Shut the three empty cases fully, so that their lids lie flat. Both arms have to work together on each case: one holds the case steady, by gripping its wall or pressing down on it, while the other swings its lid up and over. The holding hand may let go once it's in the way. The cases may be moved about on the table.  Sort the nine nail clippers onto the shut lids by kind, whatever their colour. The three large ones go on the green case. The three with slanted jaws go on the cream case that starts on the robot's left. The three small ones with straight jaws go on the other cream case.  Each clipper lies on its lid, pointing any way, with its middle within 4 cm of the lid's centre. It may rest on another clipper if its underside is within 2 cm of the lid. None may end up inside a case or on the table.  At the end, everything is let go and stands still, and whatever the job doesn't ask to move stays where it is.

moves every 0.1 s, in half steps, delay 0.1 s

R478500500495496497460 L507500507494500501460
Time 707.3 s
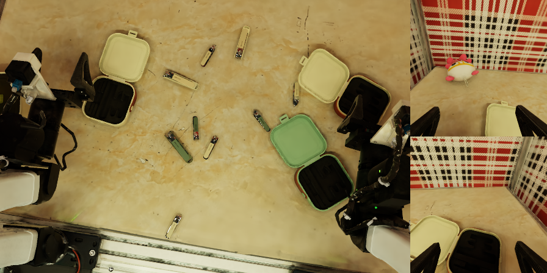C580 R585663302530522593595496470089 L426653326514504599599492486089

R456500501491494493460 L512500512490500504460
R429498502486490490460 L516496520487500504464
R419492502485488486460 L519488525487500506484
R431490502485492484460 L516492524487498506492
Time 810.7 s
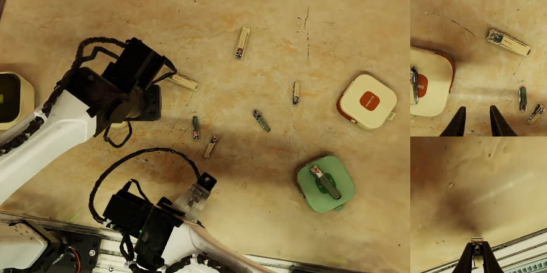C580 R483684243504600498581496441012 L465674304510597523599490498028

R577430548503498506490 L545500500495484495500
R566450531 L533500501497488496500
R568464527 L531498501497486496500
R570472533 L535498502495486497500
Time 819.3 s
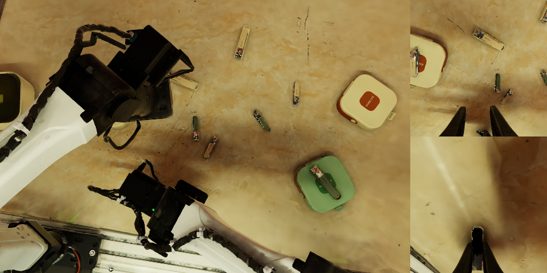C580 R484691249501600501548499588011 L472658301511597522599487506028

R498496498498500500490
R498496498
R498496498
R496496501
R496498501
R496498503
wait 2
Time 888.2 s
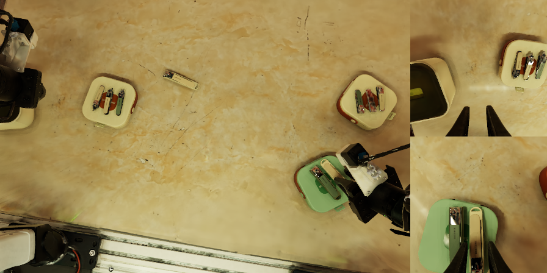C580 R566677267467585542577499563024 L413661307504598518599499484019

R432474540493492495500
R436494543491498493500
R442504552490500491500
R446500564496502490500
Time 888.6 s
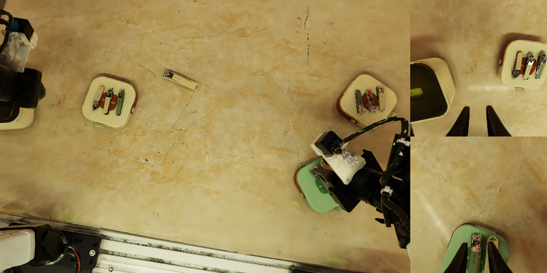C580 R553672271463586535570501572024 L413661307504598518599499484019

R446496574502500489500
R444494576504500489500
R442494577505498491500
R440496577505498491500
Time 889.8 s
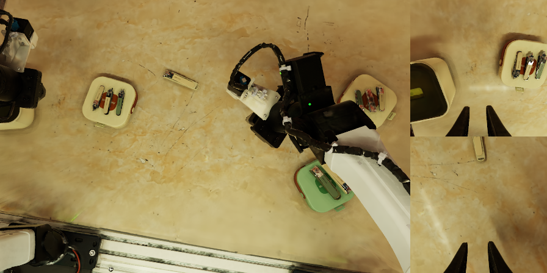C580 R518672299462589525555500584024 L413661307504598518599499484019

R434510554496492490500
R434512552496492490500
R434514552496492490500
R433516550496492490500
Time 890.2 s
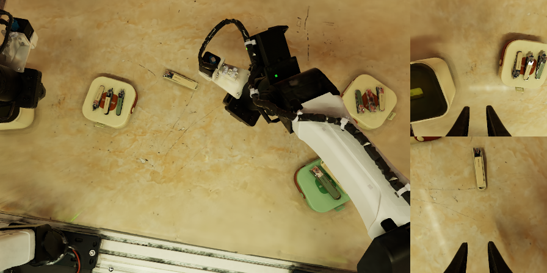C580 R506671308461589522549500587024 L413661307504598518599499484019

R435520546496492489500
R442524540496492489500
R453526532496494489500
R466528524494496491500
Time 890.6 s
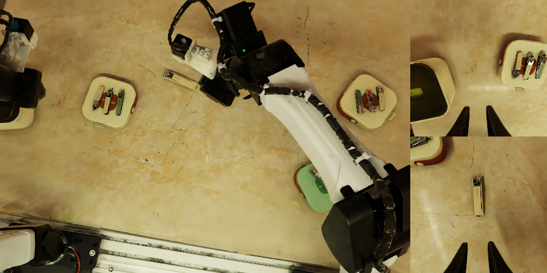C580 R495671317460590520544500590024 L413661307504598518599499484019

R478526516496498490500
R484530511496498490500
R483532509498498490500
R481532509499498492500
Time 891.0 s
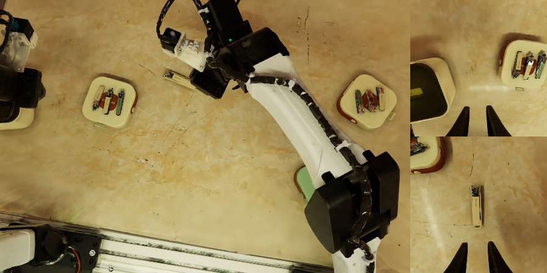C580 R491673320461590518543501590024 L413661307504598518599499484019

R483534509499498492500
R486532511501498492500
R484530513501498494500
R484530513501498494500
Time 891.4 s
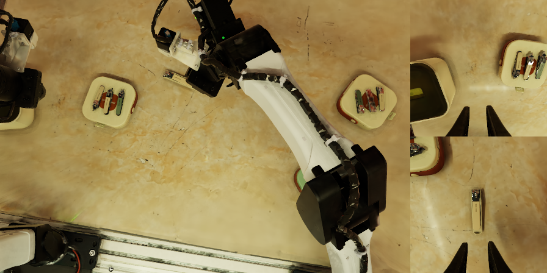C580 R489675321461591516542502591024 L413661307504598518599499484019

R485528509501498494500
R489526506501498492500
R492522501501498492500
R494520503501498494500
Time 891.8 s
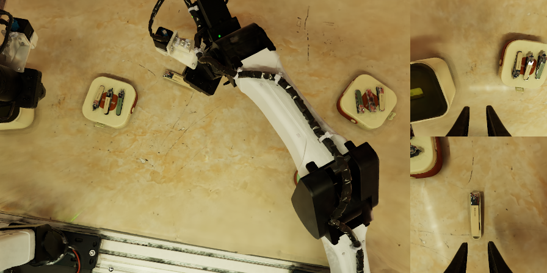C580 R488676322461591516541502591024 L413661307504598518599499484019

R496520503503498493500
R497520505503498493500
R496520503501500494500
R497516505
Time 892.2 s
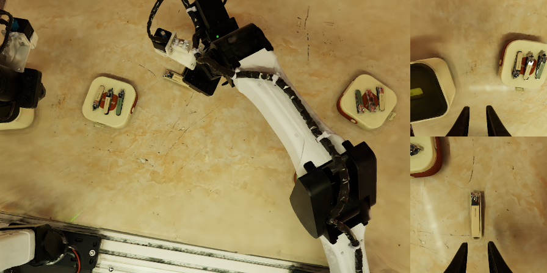C580 R487677321463591516541501591024 L413661307504598518599499484019

R499506504
R501496506
R499492504
R499492504
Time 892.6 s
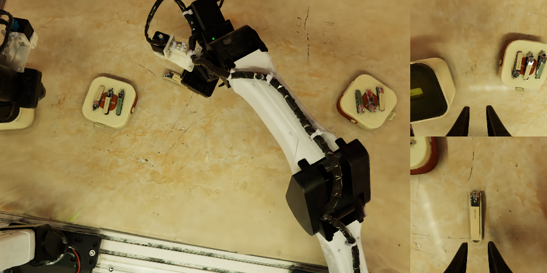C580 R487679322464592516541500591024 L413661307504598518599499484019

R500496502
hold
hold
hold
R490516500500500500516
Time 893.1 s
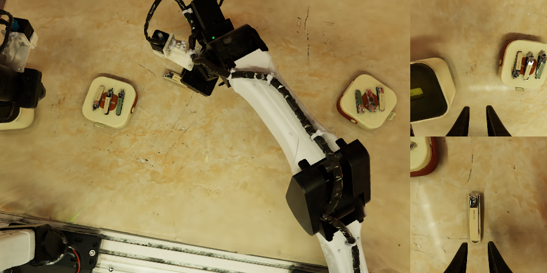C580 R487679322464592516541500591024 L413661307504598518599499484019

R482530501500500500516
R482532501500500500509
R478542502
R480540503
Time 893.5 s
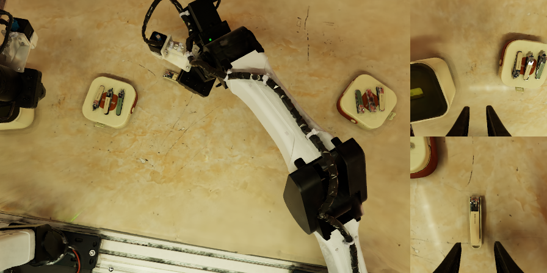C580 R485681322464592516540500592039 L413661307504598518599499484019

R481538507
R483532509
R485522509
R487516508
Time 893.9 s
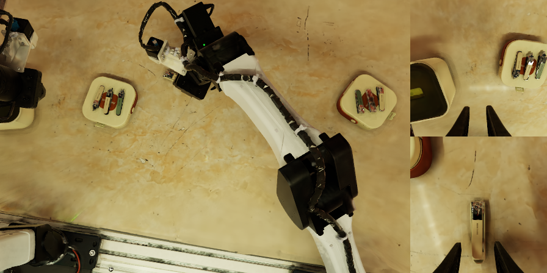C580 R483687322465592515540501592039 L413661307504598518599499484019

R487514508
R485518509
R487522506
R489520504
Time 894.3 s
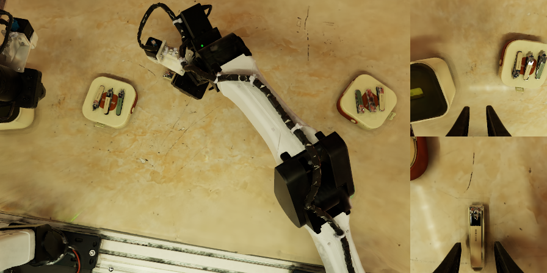C580 R482688323464592516540500591039 L413661307504598518599499484019

R490514504
R492510503
R494506503
R494506503
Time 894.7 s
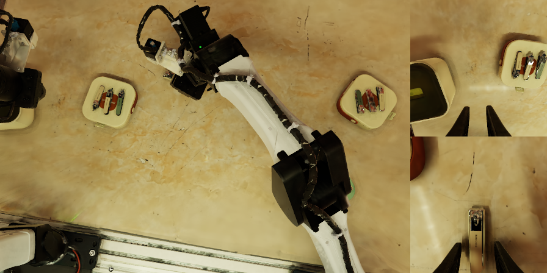C580 R482690323464592516540500591039 L413661307504598518599499484019

R494506503
R494506501
R496506501
hold
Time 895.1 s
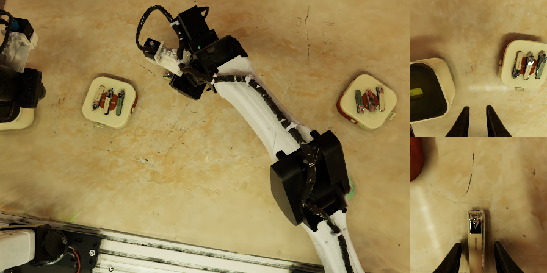C580 R481690323464592516541500591039 L413661307504598518599499484019

hold
hold
hold
R502500500500500500461
